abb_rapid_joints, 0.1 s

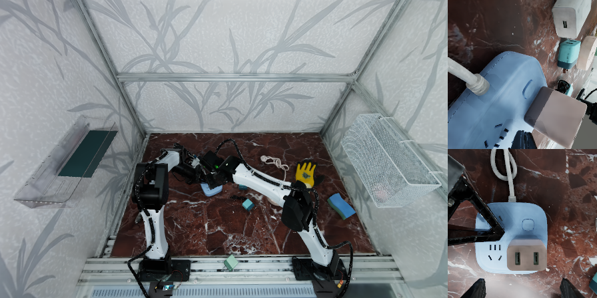R joints 53 131 121 -58 10 25, 344 104 108, 37 18 -91, 44 -90 0, 61. L joints -3 123 85 -58 51 5, 367 156 53, -12 -77 -63, -3 -63 78, 0. Camera -80 77 864, 63 -1 -78, -1 -100 1
T_ROB_R: MoveAbsJ [53.4,130.8,120.8,-58.2,10.0,25.2], vmax, fine, tool0;
T_ROB_R: g_MoveTo 60.9;
T_ROB_L: MoveAbsJ [-2.5,123.4,85.1,-57.5,50.7,5.1], vmax, fine, tool0;
T_ROB_L: g_MoveTo 0.0;

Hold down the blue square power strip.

T_ROB_R: MoveAbsJ [52.6,133.0,119.8,-55.2,10.1,24.3], vmax, fine, tool0;
T_ROB_R: g_MoveTo 61.4;
T_ROB_L: MoveAbsJ [-2.5,124.0,84.1,-55.6,50.4,5.1], vmax, fine, tool0;
